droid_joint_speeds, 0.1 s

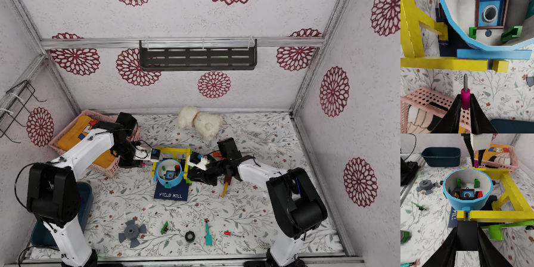R joints 23 99 56 -9 -47 -45, 317 -35 120, 10 84 -54, 99 -10 4, 30. L joints -15 107 88 -61 9 81, 368 181 127, 13 -20 -97, -98 10 -15, 13. Camera -136 -55 900, 65 -1 -76, -2 -100 0

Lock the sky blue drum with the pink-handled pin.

[0.00, 0.00, 0.00, 0.00, 0.00, 0.00, 0.79, -0.03, 0.01, 0.00, 0.01, -0.01, -0.03, 1.00]
